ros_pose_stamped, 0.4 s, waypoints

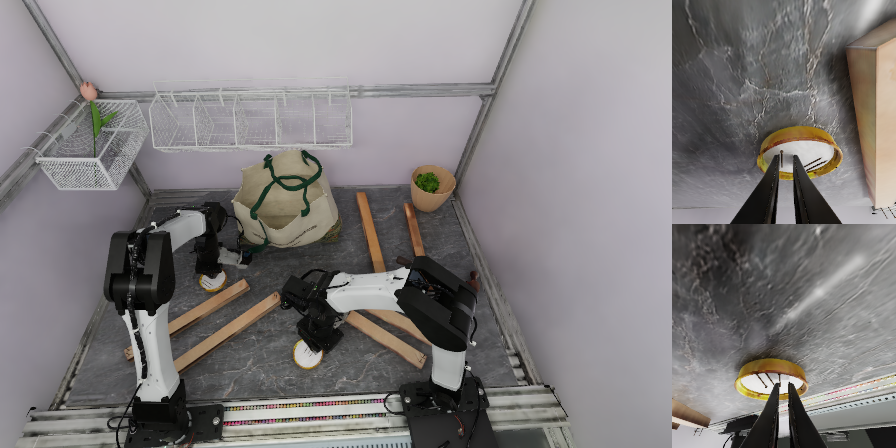R 134 -13 32, -19 16 -97, -72 -69 2, 11. L 387 284 22, -4 16 -99, -100 -5 4, 12. Camera -135 -24 855, 63 -7 -77, -10 -99 2
right_pose: {position: {x: 0.1340, y: -0.0129, z: 0.0315}, orientation: {x: -0.911, y: 0.392, z: 0.120, w: 0.038}}
right_gripper: {position: 0.0110}
left_pose: {position: {x: 0.3870, y: 0.2838, z: 0.0217}, orientation: {x: -0.722, y: 0.687, z: 0.072, w: 0.044}}
left_gripper: {position: 0.0118}

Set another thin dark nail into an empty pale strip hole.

right_pose: {position: {x: 0.1352, y: -0.0123, z: 0.0163}, orientation: {x: -0.915, y: 0.381, z: 0.122, w: 0.042}}
right_gripper: {position: 0.0122}
left_pose: {position: {x: 0.3922, y: 0.2839, z: 0.0135}, orientation: {x: -0.724, y: 0.685, z: 0.063, w: 0.048}}
left_gripper: {position: 0.0124}
